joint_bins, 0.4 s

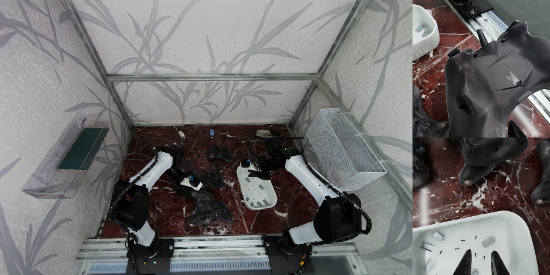R joints 11 88 69 -58 -27 -73, 290 -165 149, 11 49 -86, 99 -6 9, 18. L joints -18 98 74 -85 49 113, 189 105 165, -46 -64 -62, -83 56 3, 51. Camera -82 64 912, 62 -2 -79, -2 -100 0

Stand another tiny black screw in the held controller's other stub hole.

126 149 137 133 159 122 65 128 128 128 128 128 128 33
